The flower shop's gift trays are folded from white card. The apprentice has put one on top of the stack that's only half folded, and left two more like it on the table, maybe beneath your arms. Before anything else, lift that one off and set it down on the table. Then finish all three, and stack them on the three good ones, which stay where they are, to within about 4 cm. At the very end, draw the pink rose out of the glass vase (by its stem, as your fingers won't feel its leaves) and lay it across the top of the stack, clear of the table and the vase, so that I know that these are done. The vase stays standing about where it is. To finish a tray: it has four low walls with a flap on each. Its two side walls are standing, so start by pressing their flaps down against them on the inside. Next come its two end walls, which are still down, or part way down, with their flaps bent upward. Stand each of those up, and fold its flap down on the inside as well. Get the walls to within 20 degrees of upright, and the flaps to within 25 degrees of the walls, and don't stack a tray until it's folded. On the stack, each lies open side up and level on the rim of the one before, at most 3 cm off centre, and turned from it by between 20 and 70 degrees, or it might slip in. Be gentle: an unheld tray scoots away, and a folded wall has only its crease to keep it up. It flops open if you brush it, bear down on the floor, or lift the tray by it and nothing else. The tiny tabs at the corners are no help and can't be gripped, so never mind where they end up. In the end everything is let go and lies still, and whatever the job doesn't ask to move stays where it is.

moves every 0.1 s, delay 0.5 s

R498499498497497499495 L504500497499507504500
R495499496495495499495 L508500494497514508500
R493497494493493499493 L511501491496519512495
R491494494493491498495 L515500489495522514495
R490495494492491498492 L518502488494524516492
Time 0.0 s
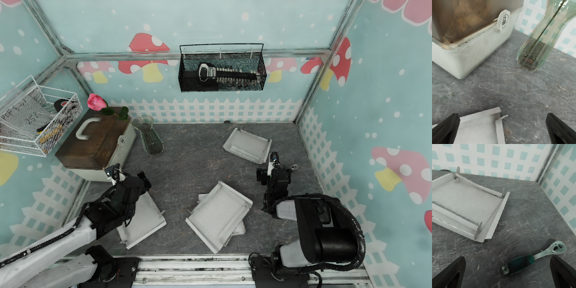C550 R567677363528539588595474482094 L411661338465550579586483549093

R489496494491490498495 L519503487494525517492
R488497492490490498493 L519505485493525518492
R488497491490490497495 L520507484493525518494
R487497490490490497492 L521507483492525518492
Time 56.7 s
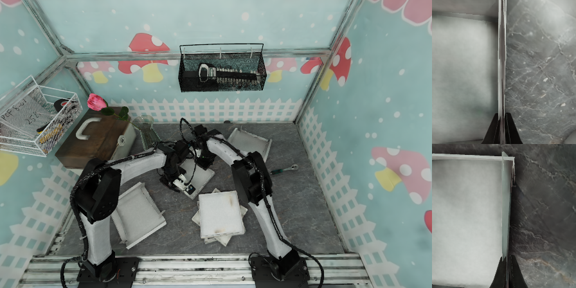C550 R486694375490598515554492584003 L454693347500600502440502420003

R527478457496500499500 L525466458
R529481455 L528479455
R524486463 L525488463
R522492466 L523494466502497500500
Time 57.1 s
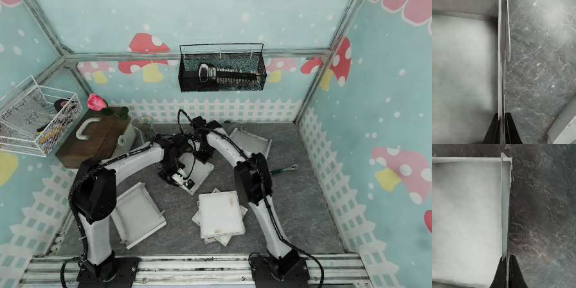C550 R486678377490598519554490584003 L454680349500600503440502420003

R522495466 L523497466502497500500
R522496467 L523498468502497500500
R522496467501499502500 L524497468503497499500
R523497467502499503500 L524498468504497499500
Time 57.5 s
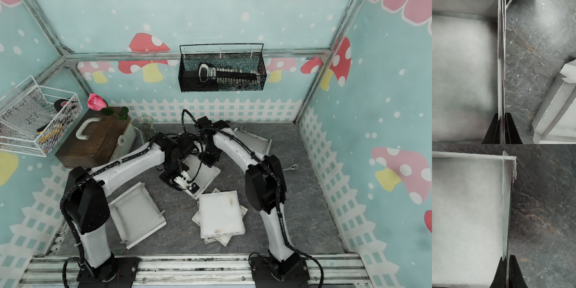C550 R495674363493599514554492584003 L462672336500600501438501422003

R522498468502499503500 L523499470504497499500
R523498468502499503500 L524499470504497499500
R523498468502499503500 L524499470505497499500
R522499470501499502500 L523500473505497499500
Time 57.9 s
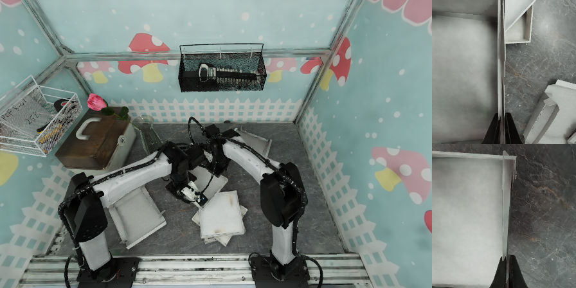C550 R502674352493599514554492583003 L469672325499600499438499422003

R522500470501499502500 L523501473504497498500
R520501474501499502500 L521501477504497498500
R518502477 L519502481504497499500
R516504481 L516505485504497499500
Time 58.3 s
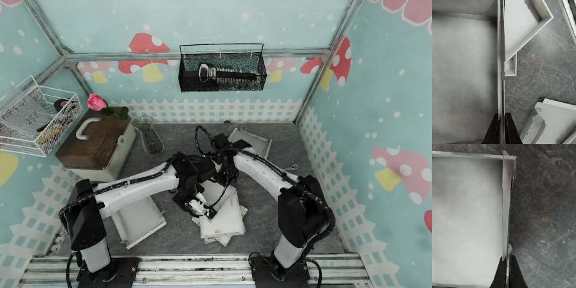C550 R510674341493599514555492583003 L477672313498600499438498422003

R513506485 L514507489504497499500
R512508488 L513509492503497500500
R511508490 L511510495503497500500
R509507493 L509509498503497500500
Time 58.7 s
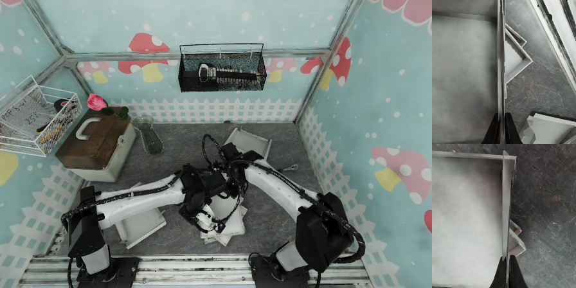C550 R516674331493599514554492583003 L483672304499600500438500422003

R507507496 L507510501504498500500
R505508498 L505511503504498500500
R504509499 L504512504504498500500
R503510499 L503514505504498500500
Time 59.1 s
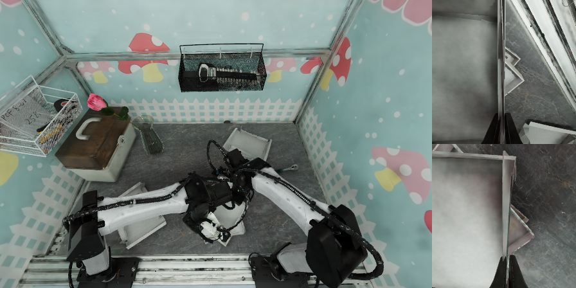C550 R519676326492599514554492584003 L486673299499600500438500421003

R503510498 L503516505504499500500
R503509498 L503514505504499500500
R503507498 L503512505504499500500
R503505498 L503510505504499500500
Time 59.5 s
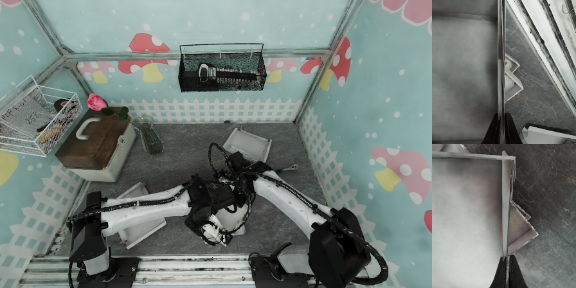C550 R520677326492599515554492584003 L487674298499600501439500421003

R503504498 L502509505504499500500
R503504498 L502509505504499500500
R503503498 L502509505504499500500
R502501498 L502507505503499500500
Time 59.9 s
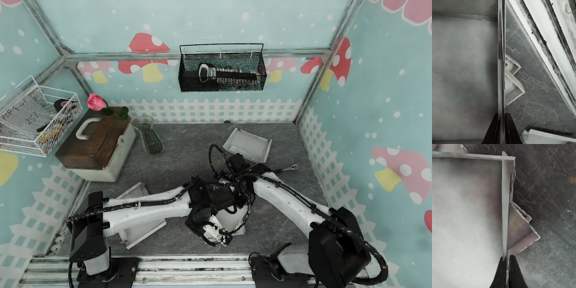C550 R520679326491598515554492584003 L487676298499600501439500421003

R502500498 L501505504503499501500
R501499498 L500503504
R500499497 L500501504
R500500497 L499500503
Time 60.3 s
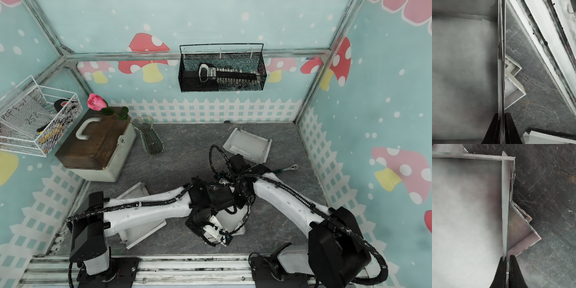C550 R520680326491598516554491584003 L488677298500600501439501421003

R500500497 L499500502
R500500498 L499500502
R500500497
R500500497
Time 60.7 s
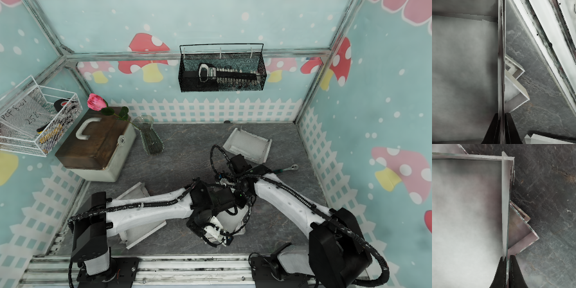C550 R520680326491598517554491584003 L488678298500600502439502420003

R499500498
R500501497
R500500497
R500500498
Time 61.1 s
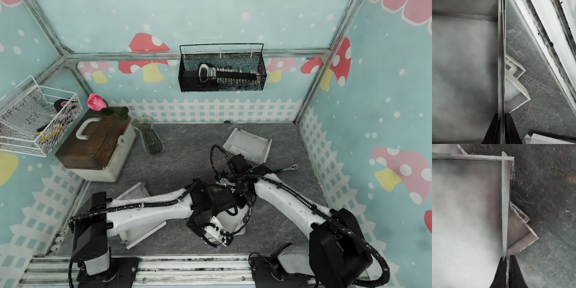C550 R520679326491598517554491584003 L488678299499600503439502421003

R500501498
R500501498
R500500498
R500501498
R500500498
hold
R500500499499500500527 L500499500500500500527
R500500499500500501527 L500499500500500500527
R501500503502500499517 L498499498499500501516
R505500509505501497500 L491500492496500504500
R505500510505501497500 L490500492495500504500
R505500510505501497500 L491500492495500504500
R505490508504501497500 L492490492496500503500
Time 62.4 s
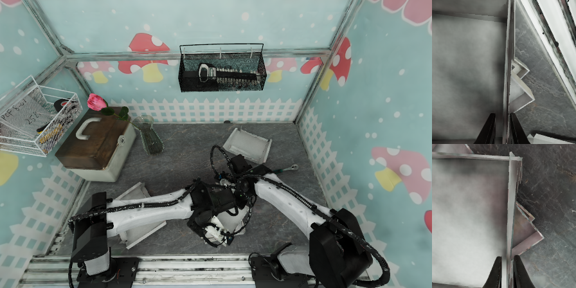C550 R519680323487598512553497585029 L491678301503600508439508421029

R504480507504501497500 L494479494496500502500
R502469506503501498500 L497470496
R501461505 L498464497
R495472502501501500500 L489474496499492499500
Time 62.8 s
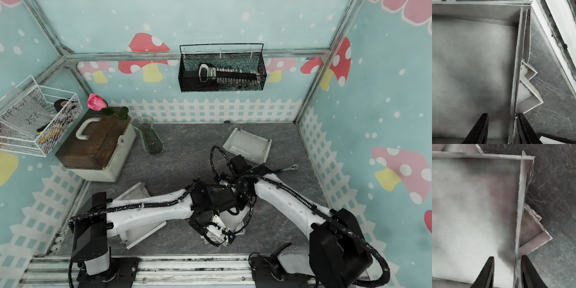C550 R519680324488598513553496584029 L489678300501600507439506421030

R491486498498502500500 L482485494499484498500
R485498496497503499500 L474492493499478496500
R481501499497504500500 L474491495500474493500
R476502502497505500500 L478490498501472490500
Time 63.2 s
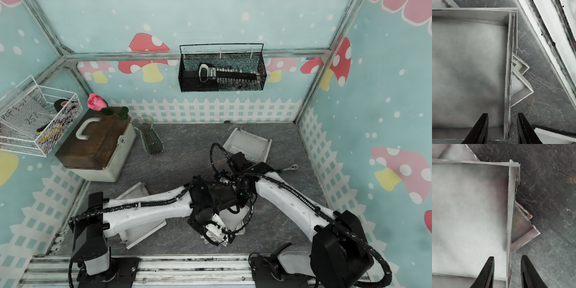C550 R519673326489598516554492584029 L490671300502600506439506421030

R474501504498506501500 L481490499502472489500
R470501505498507501496 L480492499502472489495
R468502505499507501500 L478493498502471489495
R466502506499507501500 L476493499503471489500
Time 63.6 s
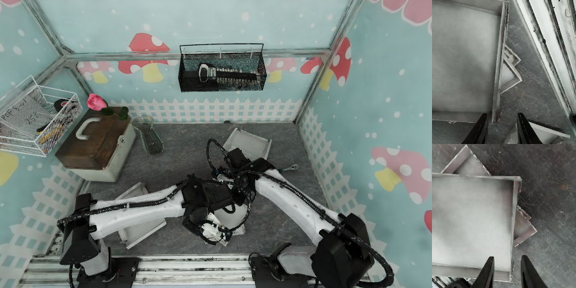C550 R515670324489598514553493585029 L483669298500600505452504412030

R465502507499508502500 L475492499503471489500
R463502507500508502500 L474492500503471489500
R462503507500508502500 L472493501504471489500
R460503506500507502500 L470494501504470490500
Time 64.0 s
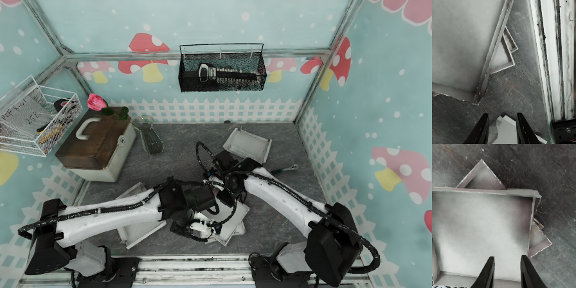C550 R507672323489599511555496584026 L474667297505600508477509403025

R460503507499507502500 L469494501504470491500
R459503507499507502495 L468494502504470491495
R458504507499507501495 L466496501503471492495
R458505505499507501495 L464496501503471492500
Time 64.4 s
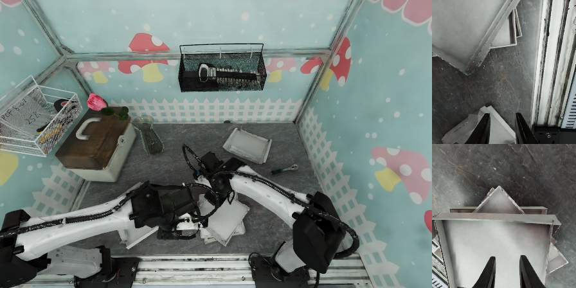C550 R497673323489599510558498582026 L463666295511599511504511401025

R458505504499507501500 L464497500503471493500
R460506504499507501500 L463497499503471494500
R460506504499507501500 L462498499503471494500
R461507503498507501500 L461499499502470494500
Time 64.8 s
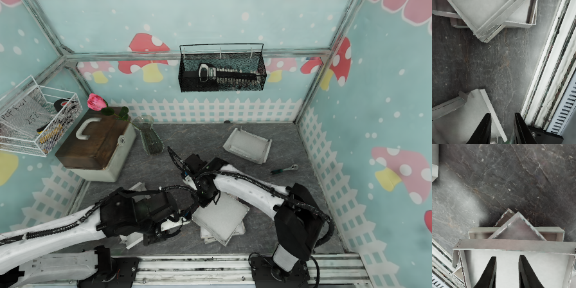C550 R483675323488599508561501580021 L451663294517597517535511407021

R461507502498507500500 L460500499502470495500
R463507502498507500500 L461500499502470495500
R464508501497507500500 L462500499502471495500
R466508500497506499500 L462500499502471495500
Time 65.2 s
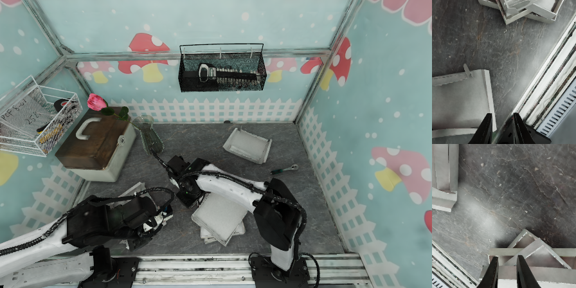C550 R470677323487599508563503577020 L440662292519595523558508419021

R467509500497506499500 L463501499502471496500
R469509500497506499500 L465501499502471496500
R471509499497506499500 L466501499502471496500
R473509499496506499500 L468501499502471496500
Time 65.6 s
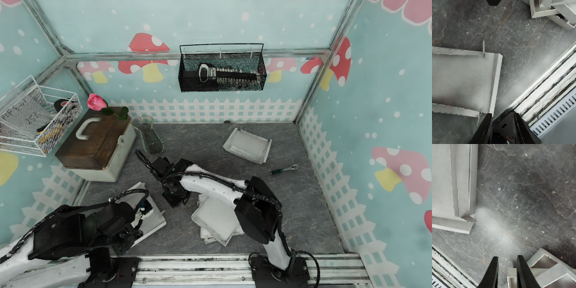C550 R459678323485599507566505575020 L430660291520594529576504436021

R477509499496505499500 L471502500502473496500
R484509498497504498500 L477502501502478497500
R488509497497504498500 L480501502503480497500
R489509497497504498500 L484501502503483497500
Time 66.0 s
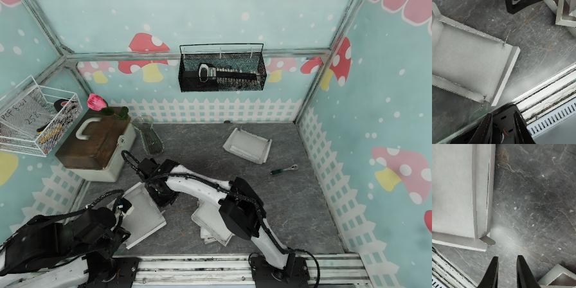C550 R447679324484599506569506572020 L419659289516592535592498461021

R489509498497504498500 L486500502503484497500
R490510499497503498500 L488500503504486498500
R492510499497503498500 L488500503504486498500
R492510498497503498500 L488499504504485497500
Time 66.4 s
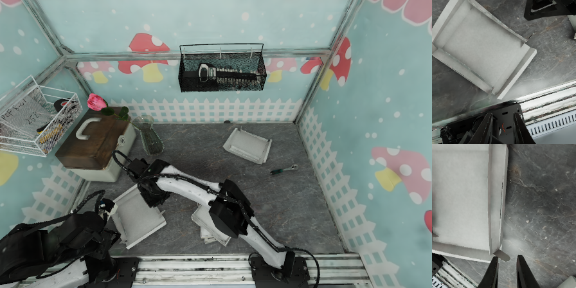C550 R441680324484599505571508570020 L413659288513592537598495480021

R491509498497503499500 L487498504505483497500
R493509498498502499500 L489498505505486497500
R496509498498502499500 L492498505505490498500
R498509498 L495498505505494499500
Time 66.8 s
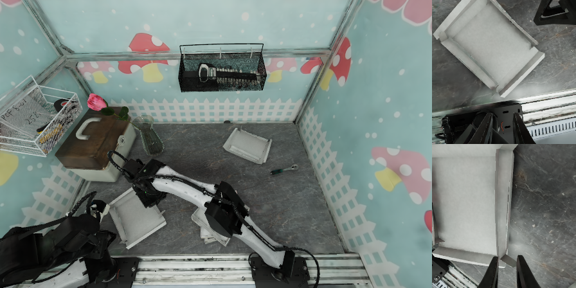C550 R438680324484599504572509568020 L409660287510592538599492493021

R498508499 L496498505504496499500
R498508499 L497498505504496500500
R498509499 L497498505504497500500
R498508499 L498498505504498500500
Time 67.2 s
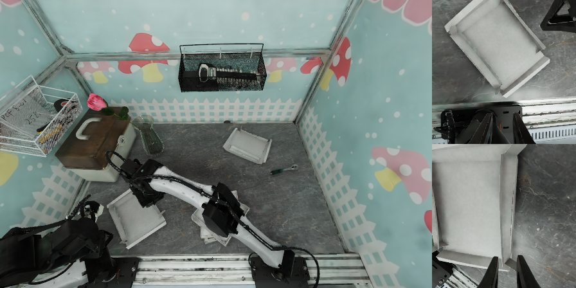C550 R436680323484599504573509568020 L407660286508592539600491503021

R498505499 L499498503503499500500
L499499502
R499498501
R500498501
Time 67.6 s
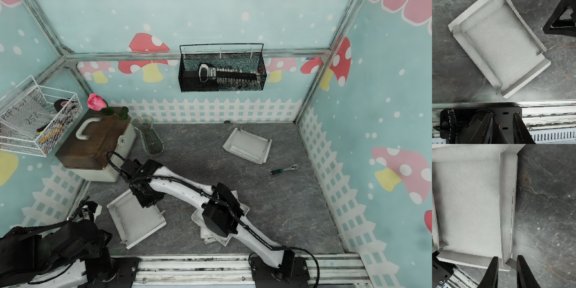C550 R436681323484599503574510567020 L407660287507591541599490506021

hold
hold
hold
hold
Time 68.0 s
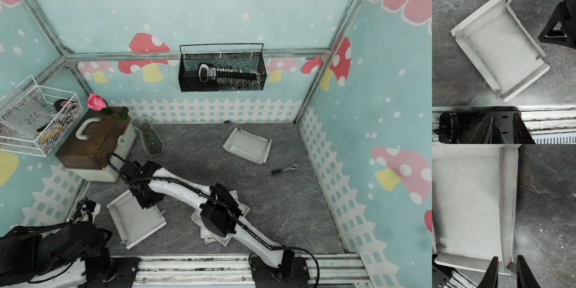C550 R436683323485599502574510566020 L407659288507590543599489506021

hold
hold
R503500505502498499500 L497506503495494500500
R505500510503496498500 L494511507490488499500
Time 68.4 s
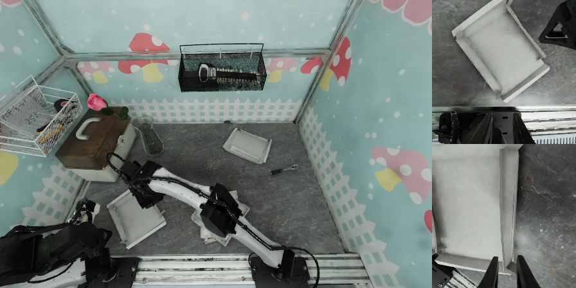C550 R436683323485599502574510566020 L406659288507590544599489507021

R509500517505494497500 L493519512486485498500
R511501522506493497500 L503524516485498495500
R516504528507493496500 L510527523485508493500
R517505531507493495500 L505527527487504493500
R517505530507492495500 L499526528490496493500
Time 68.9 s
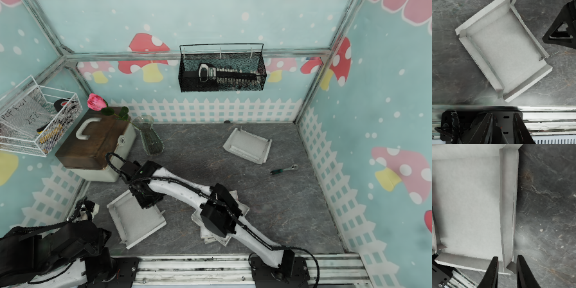C550 R436682323485599503573509568020 L400661287494592538594493533021

R515505527507492495500 L496524527492492494500
R513505520506493496500 L497519523496493495500
R510504517506494496500 L498515520497493496500
R508504515505494497500 L498513517497492496500
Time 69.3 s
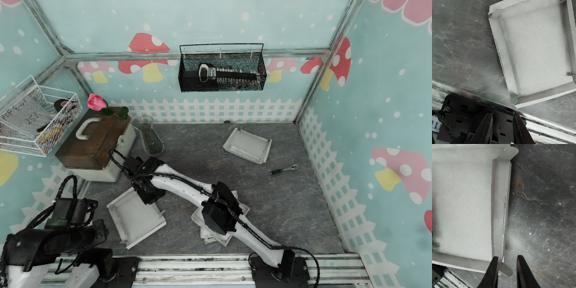C550 R439681329486599506570506571020 L399669290494598519591498541021

R508504514505495497500 L498513514496491496500
R507504514504496497500 L498512512496491497500
R506504512504497497500 L499509509498493497500
R505504511504497498500 L500508508498493497500
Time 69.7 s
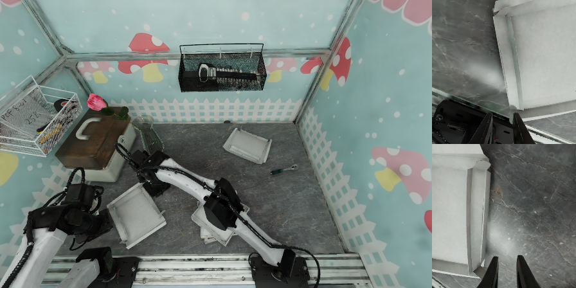C550 R442682336488599510565500576020 L397675296494600508586501550021

R506504510503497497500 L499508507497492497500
R507504511504497497500 L499508507496491497500
R507503512504497497500 L498508507496490497500
R506503510503497498500 L499505507498492498500
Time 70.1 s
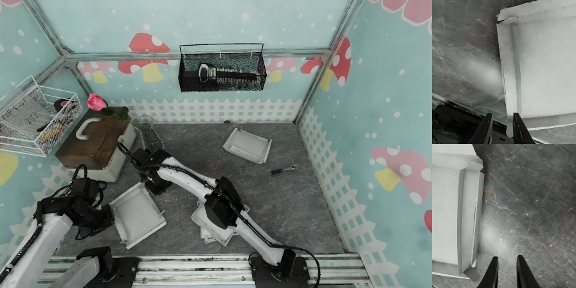C550 R443682339489599512563498578020 L396678299495600502583503555021

R505503508503498498500 L500501506500495498500
R504504506 L500498506502497498500
R503504505 L501498505502498498500
R503504504 L501498505502498498500
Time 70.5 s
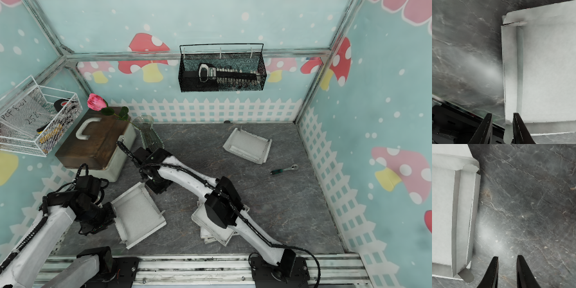C550 R444682340490598514561495579020 L395681299496600495579506561021

R503503504 L501498505
R503503504 L501498504
R502501503 L501499503
R501500502 L502500501
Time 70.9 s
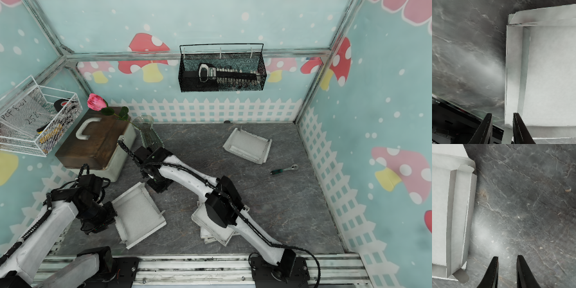C550 R444682341490598515560494580020 L395682300496600494577507563021

hold
R500498500
R500498500
R500498500
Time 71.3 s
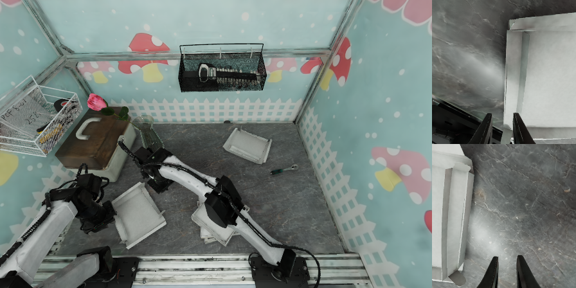C550 R445683342491598516559492580020 L395681301497600495576506564021

R500497500
R500497500
R500497500
R499497500
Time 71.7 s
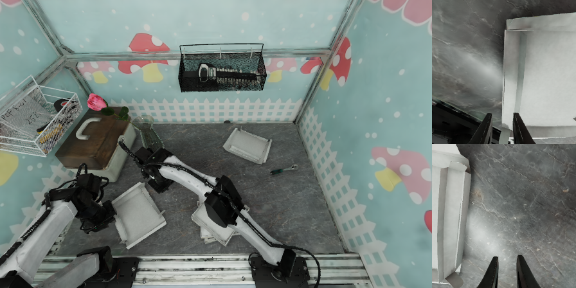C550 R445683342492598516559492580020 L395681301498600495576505564020

R499497500
R499497500
R499497500
R499497500
R499498500
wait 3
L499506501
L498511502
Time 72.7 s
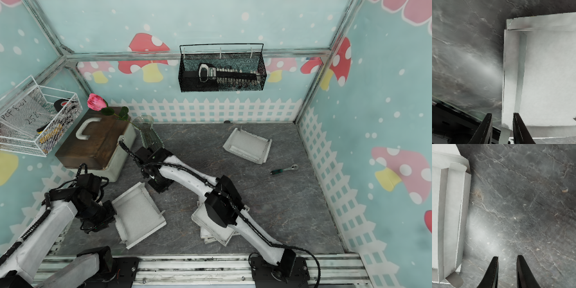C550 R445682342491598516559492580020 L395681301498600495576505564020

L497515502499499500500
L498516499
L498515499
L499513499
L499513498
L500512498
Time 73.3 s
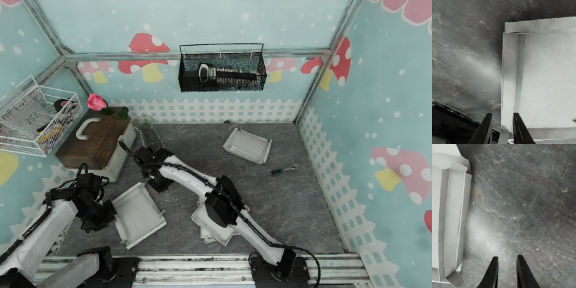C550 R445682342491598516559492580020 L395683302498600495576505565020

L500511497
L500510497
L500508497
L500506497
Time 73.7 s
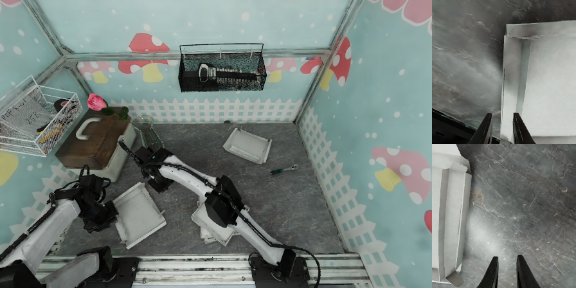C550 R445682342491598516559492580020 L394686302498600495576505565020

L500505496
L500505496
L500505495
L500504496
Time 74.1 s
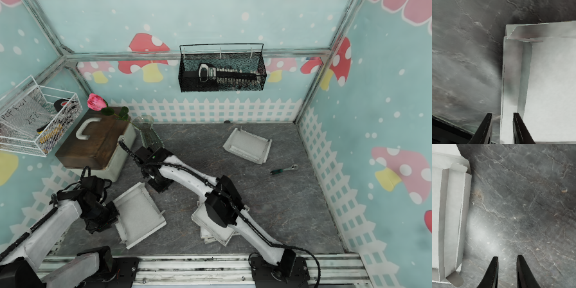C550 R445682342491598516559492580020 L394688302498600495576505565020

L500502498
hold
hold
hold
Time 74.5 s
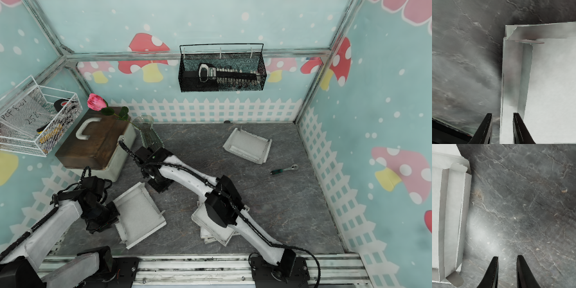C550 R445682342491598516559492580020 L394689302498600495575505565020

L499505499
L499509498
L499512499
L500511501
L500511501
L499510500
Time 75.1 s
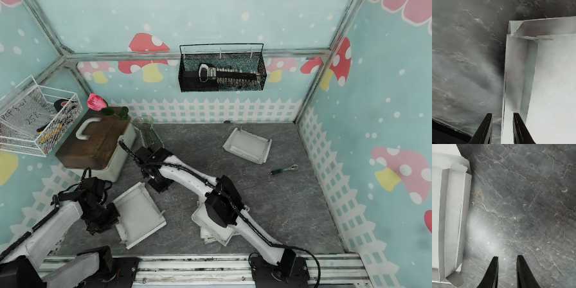C550 R445682342491598516559492580020 L394689301498600495575505565020

L499507500
L498504502
L498501502
L499501501
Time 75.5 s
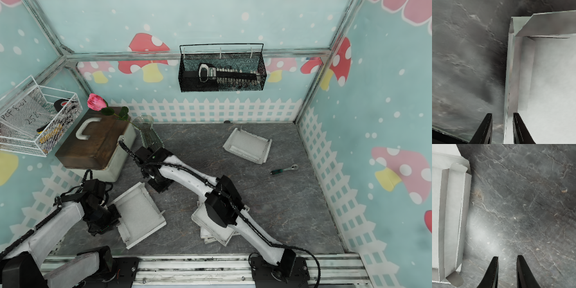C550 R445682342491598516559492580020 L394693301499600495575505565020

L502500504501500501495
L506499506501500501495
L505499506500500501492
L503498505500499501493
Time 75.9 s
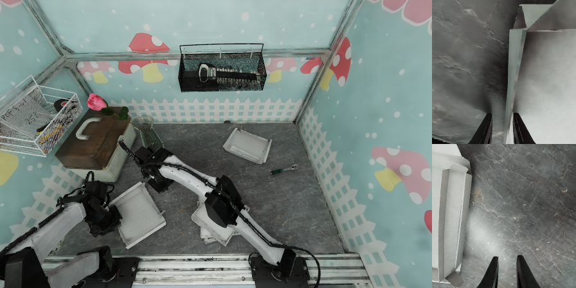C550 R445682342491598516559492580020 L394695301499600494575505565020

L501498503500498500494
L500498502500498501495
L500498502500498501495
L500498502500498501495
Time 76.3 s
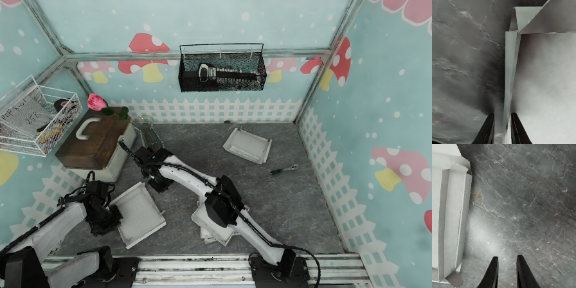C550 R445682342491598516559492580020 L395695301498600495576505564013

L499498502500498501495
L499498502500499501495
L499495501500500501506
L499493501
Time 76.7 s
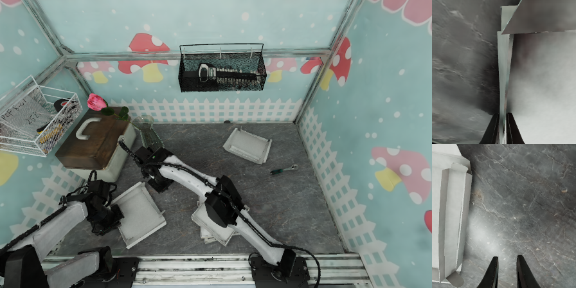C550 R445682342491598516559492580020 L396695302499600495576504565006

L511492501500497500500
L523493502500493500500
L531495502501490500500
L528496502501487500500
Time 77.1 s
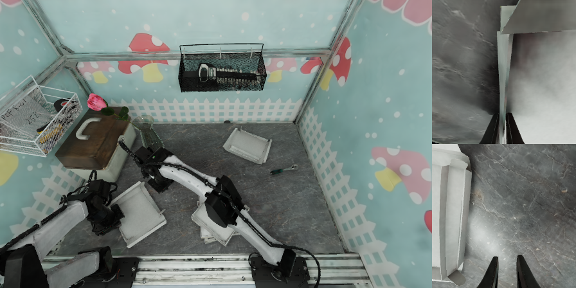C550 R445682342491598516559492580020 L396695302498600494575505566006

L522497501501486500500
L517497502501486500500
L514498502500488500500
L511498502500490500500
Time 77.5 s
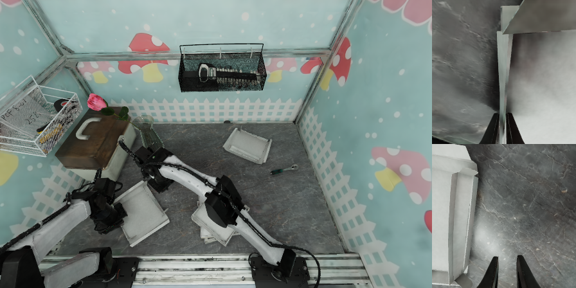C550 R445682342491598516559492580020 L403694303498600494574506567006

L510498502500492500500
L509498503501494500500
L509499503501495500500
L509499503501495500500
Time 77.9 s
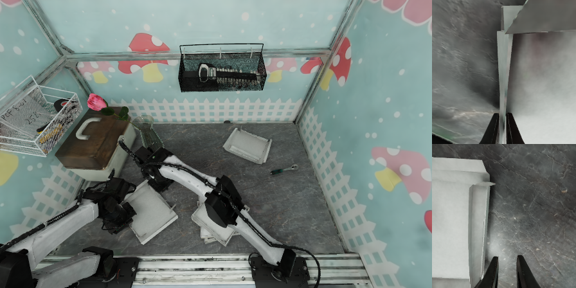C550 R445682342491598516559492580020 L409693303498600494568506573006

L507499503501496500500
L504498504501497500500
L502498504
L501498504
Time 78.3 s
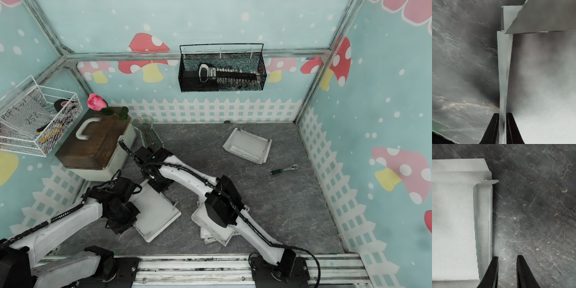C550 R445682342491598516559492580020 L412693302498600493563507577006

L500499503
L500499503
L500499502
L500499502
